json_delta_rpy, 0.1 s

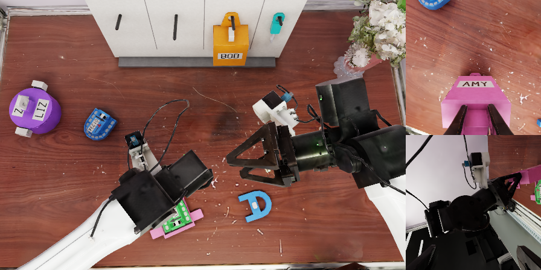R 242 -68 313, -13 95 -30, -14 -31 -94, 90. L 239 97 139, 31 13 -94, 38 -92 -1, 24. Camera 159 2 859, 24 -1 -97, -2 -100 1

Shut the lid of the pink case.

{"right": {"grip": 0.94}, "left": {"position": {"x": -8.2, "y": -3.6, "z": -7.0}, "rotation": {"roll": 0.9, "pitch": -1.6, "yaw": -0.2}, "grip": 0.23}}
